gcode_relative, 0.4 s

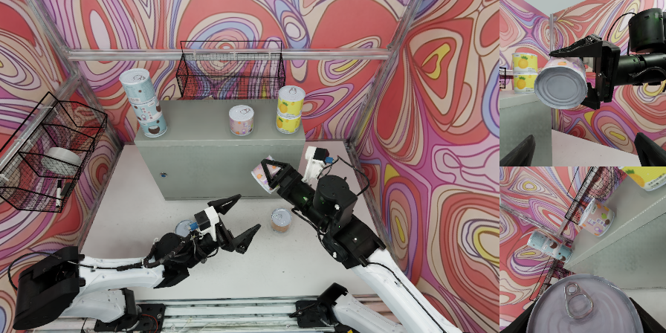R 263 -124 395, 81 58 -8, 24 -45 -86, 75. L 179 -55 329, 45 -81 39, -87 -49 0, 93. Camera -119 -64 880, 63 -1 -78, -2 -100 -1

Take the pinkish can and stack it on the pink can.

T1 G91 G1 X34.7 Y8.5 Z30.5 A-18.3 B-9.4 C1.3 S57.7
T2 G91 G1 X0.2 Y-0.3 Z0.1 A0.0 B0.0 C0.0 S93.2
